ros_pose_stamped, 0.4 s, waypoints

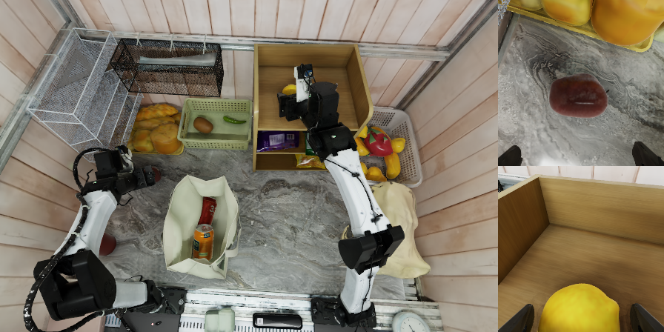R 590 -102 353, 88 31 -36, 33 -94 0, 80. L 382 406 123, 49 7 -87, 29 -95 8, 92. Camera 73 -2 930, 42 3 -91, 6 -100 0
right_pose: {position: {x: 0.5899, y: -0.1024, z: 0.3529}, orientation: {x: -0.813, y: -0.136, z: -0.558, w: 0.095}}
right_gripper: {position: 0.0800}
left_pose: {position: {x: 0.3824, y: 0.4060, z: 0.1226}, orientation: {x: 0.954, y: 0.154, z: 0.259, w: 0.003}}
left_gripper: {position: 0.0922}

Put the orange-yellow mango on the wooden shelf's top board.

right_pose: {position: {x: 0.5107, y: -0.1504, z: 0.3940}, orientation: {x: -0.846, y: -0.046, z: -0.523, w: 0.089}}
right_gripper: {position: 0.0807}
left_pose: {position: {x: 0.3823, y: 0.4060, z: 0.1226}, orientation: {x: 0.953, y: 0.154, z: 0.259, w: 0.003}}
left_gripper: {position: 0.0929}
